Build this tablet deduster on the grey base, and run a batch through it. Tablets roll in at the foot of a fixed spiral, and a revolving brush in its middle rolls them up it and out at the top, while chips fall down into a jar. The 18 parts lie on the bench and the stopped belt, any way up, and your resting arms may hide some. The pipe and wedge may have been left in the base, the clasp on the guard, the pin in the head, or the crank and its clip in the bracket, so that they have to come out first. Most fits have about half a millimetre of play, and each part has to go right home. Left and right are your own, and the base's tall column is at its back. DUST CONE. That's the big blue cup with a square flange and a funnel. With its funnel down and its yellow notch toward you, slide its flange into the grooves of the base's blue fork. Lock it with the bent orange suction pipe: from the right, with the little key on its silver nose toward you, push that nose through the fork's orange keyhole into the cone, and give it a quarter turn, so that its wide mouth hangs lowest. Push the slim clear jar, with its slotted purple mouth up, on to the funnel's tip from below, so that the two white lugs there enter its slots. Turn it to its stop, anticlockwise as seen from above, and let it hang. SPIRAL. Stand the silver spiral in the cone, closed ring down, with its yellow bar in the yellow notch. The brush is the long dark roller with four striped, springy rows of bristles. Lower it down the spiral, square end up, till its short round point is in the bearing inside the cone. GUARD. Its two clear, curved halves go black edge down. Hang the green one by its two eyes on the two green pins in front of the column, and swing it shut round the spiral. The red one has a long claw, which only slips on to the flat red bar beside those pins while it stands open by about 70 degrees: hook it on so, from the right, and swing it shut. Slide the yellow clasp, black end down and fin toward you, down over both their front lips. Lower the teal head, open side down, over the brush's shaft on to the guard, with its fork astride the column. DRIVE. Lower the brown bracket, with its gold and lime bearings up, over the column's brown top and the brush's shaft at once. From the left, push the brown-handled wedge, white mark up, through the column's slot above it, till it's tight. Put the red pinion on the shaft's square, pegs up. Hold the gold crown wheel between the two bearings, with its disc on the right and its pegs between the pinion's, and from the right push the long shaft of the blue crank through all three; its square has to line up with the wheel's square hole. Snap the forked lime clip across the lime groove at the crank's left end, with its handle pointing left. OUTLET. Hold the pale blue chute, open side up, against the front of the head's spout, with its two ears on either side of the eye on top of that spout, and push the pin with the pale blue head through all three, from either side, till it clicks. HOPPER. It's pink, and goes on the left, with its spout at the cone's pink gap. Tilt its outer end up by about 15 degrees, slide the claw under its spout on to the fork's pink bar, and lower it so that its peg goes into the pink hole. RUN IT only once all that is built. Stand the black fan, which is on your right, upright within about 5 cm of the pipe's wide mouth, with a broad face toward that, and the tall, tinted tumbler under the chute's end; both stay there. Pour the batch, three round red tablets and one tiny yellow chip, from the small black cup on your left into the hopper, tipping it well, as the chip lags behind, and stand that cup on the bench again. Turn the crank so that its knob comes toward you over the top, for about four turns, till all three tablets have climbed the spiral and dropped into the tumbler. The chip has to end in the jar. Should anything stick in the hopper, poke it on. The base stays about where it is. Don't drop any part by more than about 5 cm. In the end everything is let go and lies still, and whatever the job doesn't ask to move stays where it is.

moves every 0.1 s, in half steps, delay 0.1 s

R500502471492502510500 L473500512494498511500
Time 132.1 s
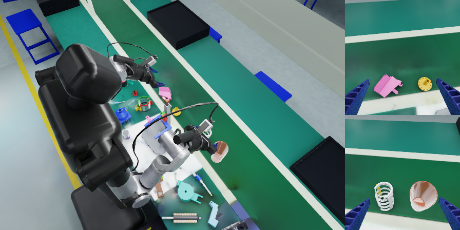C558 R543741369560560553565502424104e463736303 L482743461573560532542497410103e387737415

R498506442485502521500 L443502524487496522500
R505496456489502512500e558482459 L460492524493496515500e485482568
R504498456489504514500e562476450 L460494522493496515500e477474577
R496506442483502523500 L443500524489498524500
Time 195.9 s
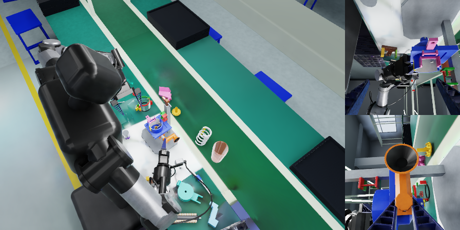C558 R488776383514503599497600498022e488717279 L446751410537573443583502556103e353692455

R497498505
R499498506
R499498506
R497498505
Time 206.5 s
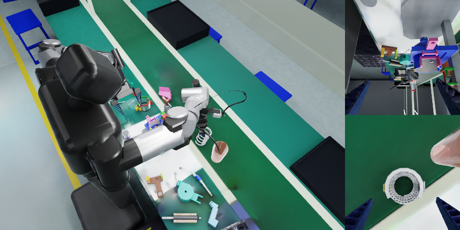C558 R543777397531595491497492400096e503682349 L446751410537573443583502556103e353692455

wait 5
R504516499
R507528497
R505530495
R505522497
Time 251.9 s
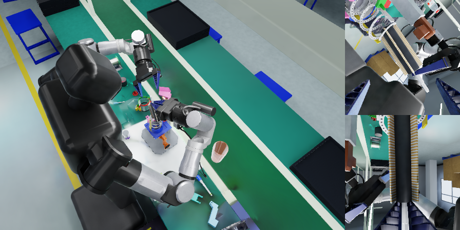C558 R473714398431545558437503422010e502712302 L471719415524532408577437498102e394697463

R498504500
R498506500
R498508500
R498508500
R498510498
R500510498
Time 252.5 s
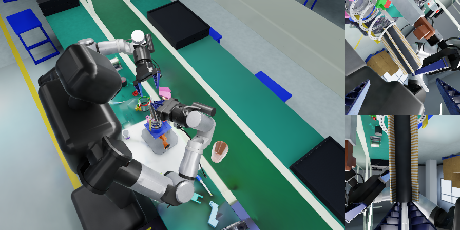C558 R473714398431544558437504422010e502712302 L471719415524532408577437498102e394697463

R500512498
R500516498
R500520498
R500500500500500500491
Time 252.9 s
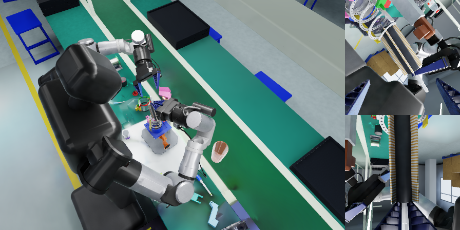C558 R473715399431543558437504422010e502713302 L471719415524532408577437498102e394697463

hold
hold
hold
hold
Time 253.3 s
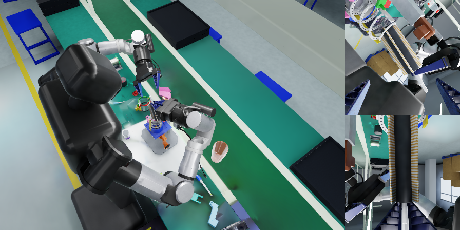C558 R473715398431543558437504422010e502713302 L471719415524532408577437498102e394697463

R500500500500500502491
R500496498497500503491
R500498498
R498502498
hold
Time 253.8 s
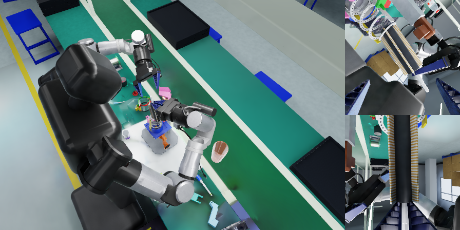C558 R473714398431544558437503422010e502713302 L471719415524532408577437498102e394697463

R498504500
R498506500
R498506500
R498508500
R498510500
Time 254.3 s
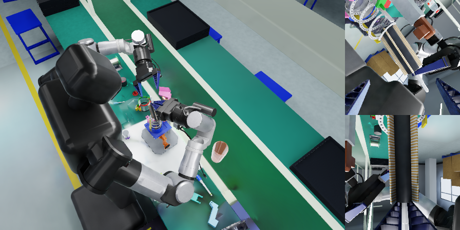C558 R473714398431543558437503422010e502713302 L471719415524532408577437498102e394697463

R500510498
R500512498
R500516498
R498520498
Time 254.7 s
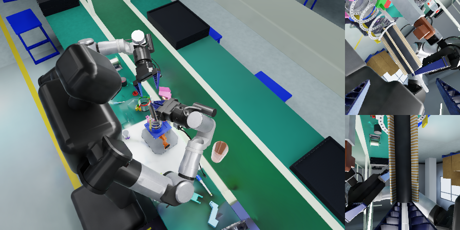C558 R473715399430542558437503422010e501713302 L471719415524532408577437498102e394697463

R500500500500500500491
hold
hold
hold
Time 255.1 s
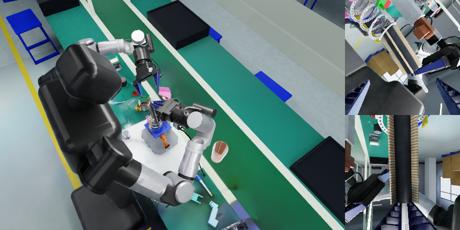C558 R473715398430542558437503422010e501713302 L471719415524532408577437498102e394697463

hold
R504500501500502502491
R506496501
R506498501
R502502500
hold
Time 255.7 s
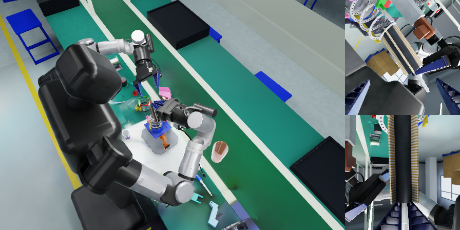C558 R474714399430542558437503422010e501713302 L471719415524532408577437498102e394697463

R502504500
R502506500
R502506500
R502508500
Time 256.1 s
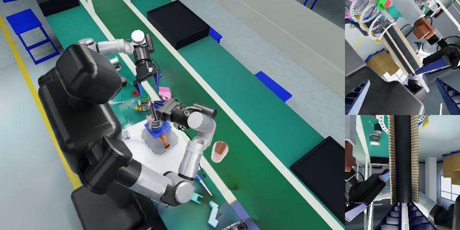C558 R474714399430542558437503422010e501713302 L471719415524532408577437498102e394697463

R502510500
R500510500
R500512500
R500500500500500500491
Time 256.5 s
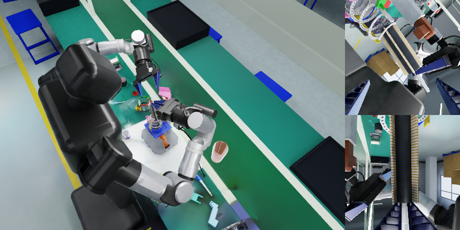C558 R474714399430541559437504423010e501713302 L471719415524532408577437498102e394697463

hold
hold
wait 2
R497498497498500502491
R495496497
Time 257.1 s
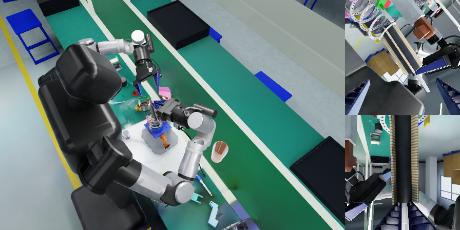C558 R474714399430541558437503423010e501713302 L471719415524532408577437498102e394697463

R495498497
R496500499
hold
R498502500
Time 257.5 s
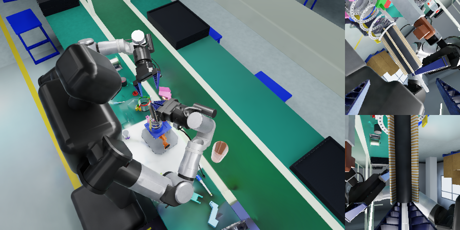C558 R473714398430542558437502423010e501713301 L471719415524532408577437498102e394697463

R498504500
R498504500
R498506500
R498508500
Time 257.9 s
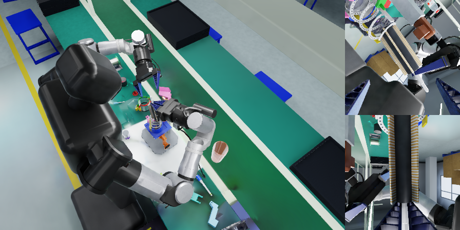C558 R473715398430541558437503423010e501713301 L471719415524532408577437498102e394697463

R498508500
R498510500
R498514500
R500518500
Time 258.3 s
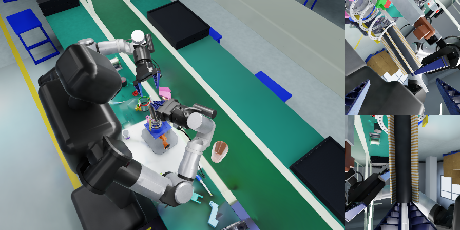C558 R473715399430541559437504422010e501714301 L471719415524532408577437498102e394697463

R500522498
R500500500500500500491
hold
hold
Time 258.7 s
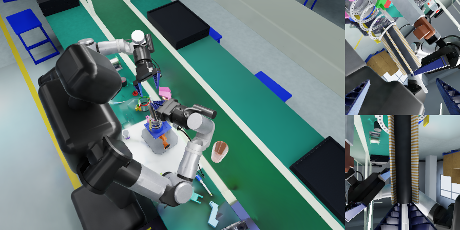C558 R473715399430540559437504422010e500714301 L471719415524532408577437498102e394697463

hold
hold
R500498500
R500494500
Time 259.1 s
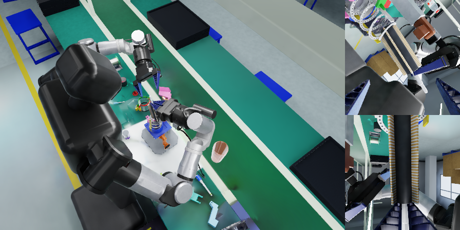C558 R473715399430541559437503422010e501714302 L471719415524532408577437498102e394697463

R500490502
R500488502
R500484502505500505491
R500480502508500510491
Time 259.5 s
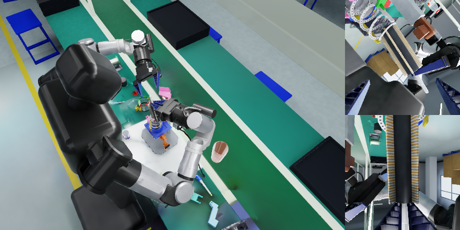C558 R473714399430541559437503423010e501714302 L471719415524532408577437498102e394697463

R500484502506502511491
R500484502506502511491
R500482502507502514491
R500484502506500510491
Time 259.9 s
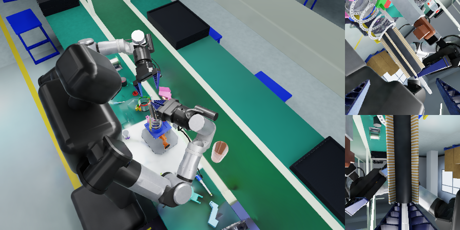C558 R474712399428534561436501423010e499715301 L471719415524532408577437498102e394697463

R500484502508500510491
R500480502510502512491
R500486502506502510491
R500490502503500505491
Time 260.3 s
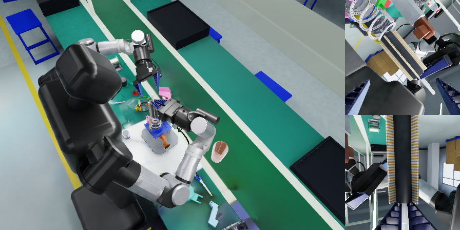C558 R474711399427528563435500424010e498717301 L471719415524532408577437498102e394697463

R498490502
R498490502
R496490501
R496490501
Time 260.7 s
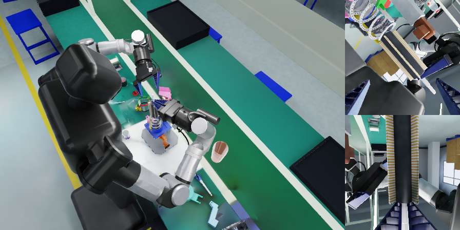C558 R474710399427528562435500424010e498717301 L471719415524532408577437498102e394697463

R498494502
R500496502
hold
hold
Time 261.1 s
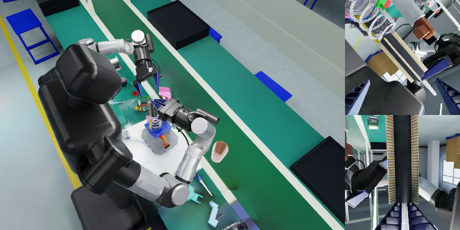C558 R474710399427527563435500424010e498717301 L471719415524532408577437498102e394697463

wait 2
R502502498
R502502498498500498491
R503502497497502497491
R503502495
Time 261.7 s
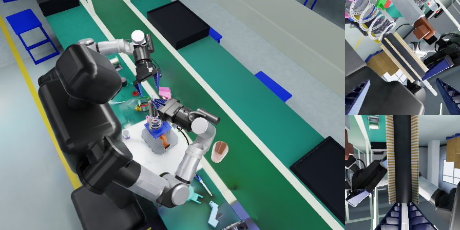C558 R474709399427527563435500424010e498717301 L471719415524532408577437498102e394697463

R503506497
R500508498
R500510498
R500514500
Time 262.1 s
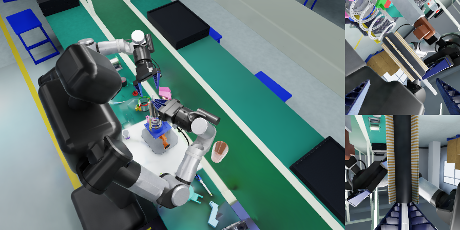C558 R475710398428528563434501425010e498717300 L471719415524532408577437498102e394697463

R498516500
R498514498
R500512500
R500510500
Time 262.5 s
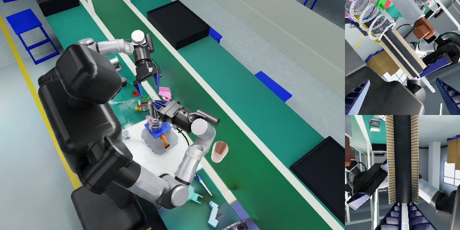C558 R475712398428528563434501425010e497717300 L471719415524532408577437498102e394697463

R498510500
R498510500
R498510502
R500512502
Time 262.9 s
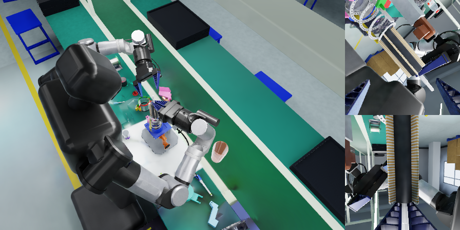C558 R474713399428528563434501425010e497718300 L471719415524532408577437498102e394697463

R500512500
R500512500
R502512500
R502512498
